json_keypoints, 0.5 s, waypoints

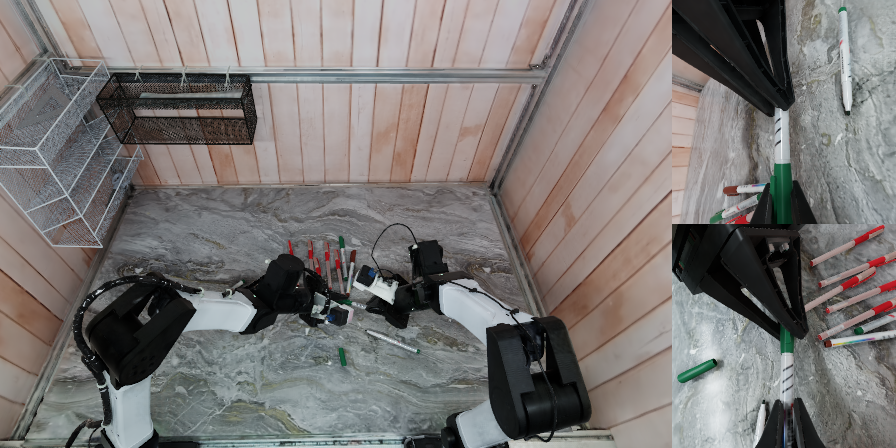R 288 -152 78, 21 65 -73, 94 -33 -1, 9. L 312 -85 65, 25 -83 -50, -70 20 -69, 13. Camera -129 -61 878, 64 -1 -77, -2 -100 0
{"right": {"points": [262.1, -229.2, 165.9, 274.2, -147.0, 78.1, 301.5, -156.5, 77.7]}, "left": {"points": [282.0, 14.7, 124.9, 300.9, -81.8, 54.2, 323.8, -88.2, 76.7]}}

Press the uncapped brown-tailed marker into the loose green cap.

{"right": {"points": [261.3, -228.3, 166.5, 274.2, -144.7, 80.5, 298.1, -152.7, 80.0]}, "left": {"points": [279.3, 6.9, 126.3, 297.4, -91.7, 58.8, 317.3, -97.5, 78.8]}}
